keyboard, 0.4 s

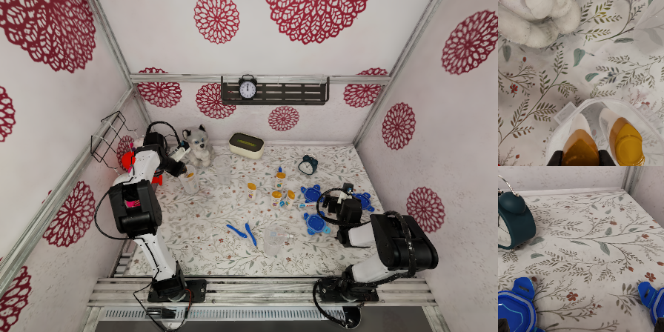R 401 786 486, 20 33 92, 98 -4 -20, 93. L -301 730 586, 25 87 43, 84 3 -54, 23. Camera 879, 0 77 64, 100 0 0

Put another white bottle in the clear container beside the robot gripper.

L> a1 r1 x5
